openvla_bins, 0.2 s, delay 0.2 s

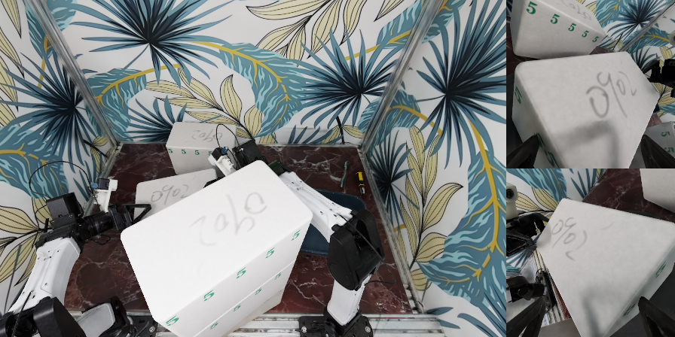R -122 72 776, -79 29 53, 50 -18 85, 94. L -336 115 771, 68 -28 68, 69 -7 -72, 94. Camera 877, 2 -63 -78

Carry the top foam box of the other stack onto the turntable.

134 131 133 124 137 126 255 124 127 130 126 121 125 255
